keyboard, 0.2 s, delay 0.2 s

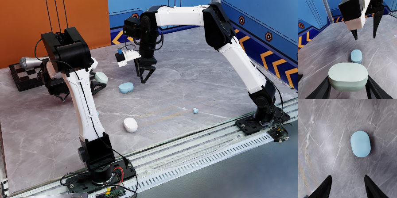R -25 715 1065, -18 97 -18, -25 14 96, 59. L -188 711 1027, 76 27 59, 57 18 -80, 58. Camera 790, 0 61 79, 100 0 0

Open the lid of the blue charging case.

R> a4 f2 w3 i1 q3 j1 L> a8 f4 k1 q1 x11
